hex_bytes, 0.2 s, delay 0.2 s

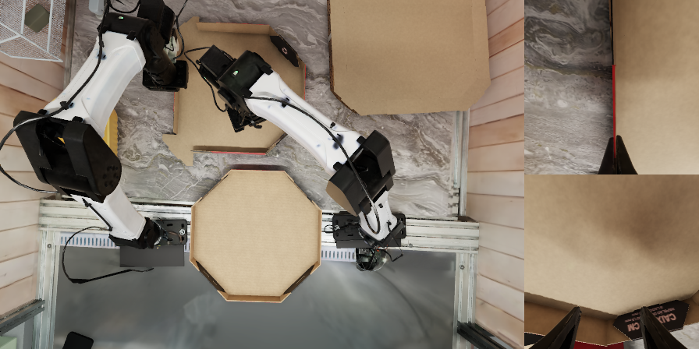R -26 667 158, 3 100 -3, 92 -1 38, 59. L -234 697 249, -2 100 -2, 100 2 -3, 1. Camera 739, 0 100 2, 100 0 0

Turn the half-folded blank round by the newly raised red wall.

80080A80A8008008005B77FC7FC84A802807805FFF
